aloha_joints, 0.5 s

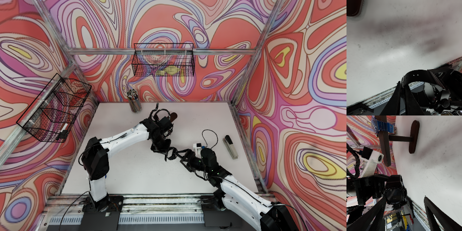R joints 31 47 12 9 -26 79, 201 -98 135, 47 80 -38, -21 -32 -92, 74. L joints -48 110 93 -65 16 -38, 232 -20 127, -12 -29 -95, -16 -94 31, 6. Camera -125 -61 899, 63 0 -78, -1 -100 0
[-0.842, 1.918, 1.621, -1.129, 0.281, -0.663, 0.07, 0.543, 0.815, 0.216, 0.151, -0.461, 1.375, 0.80]

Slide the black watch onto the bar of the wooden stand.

[-0.842, 1.915, 1.619, -1.129, 0.279, -0.661, 0.00, 0.594, 0.953, 0.222, 0.376, -0.426, 1.414, 0.80]
